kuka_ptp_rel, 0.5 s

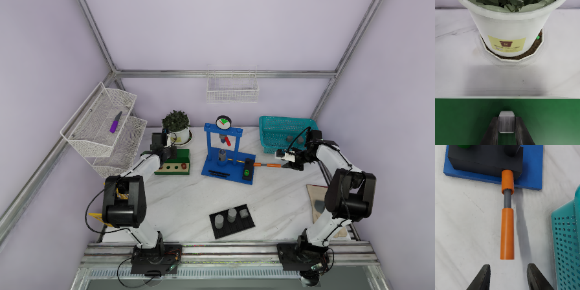R joints -10 100 76 -51 -30 -91, 380 -287 115, 30 44 -85, 96 -16 25, 38. L joints 0 97 63 -12 0 0, 457 300 119, 69 0 -72, 0 -100 0, 16. Camera -117 57 869, 63 -1 -77, -1 -100 0

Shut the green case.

R: GRIP(38.9)
L: PTP_REL {A1 0.01, A2 -6.23, A3 -8.42, A4 4.14, A5 0.09, A6 0.07}
L: GRIP(14.7)
